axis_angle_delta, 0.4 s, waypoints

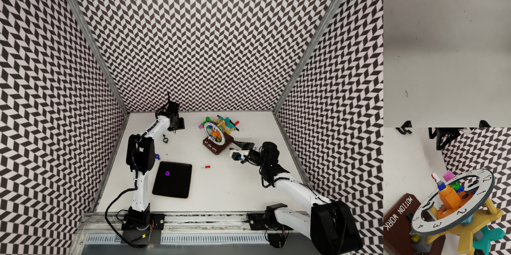R 315 -147 187, 68 70 -24, 52 -23 82, 37. L 515 150 104, 46 -19 -86, 2 -97 23, 52. Camera -120 56 881, 63 1 -78, 0 -100 -2

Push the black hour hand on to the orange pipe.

right position: 0.0 0.0 0.0; gripper: 3.7
left position: -1.9 6.1 -2.6; rotation: 0.22 0.85 0.47 23.1; gripper: 5.3
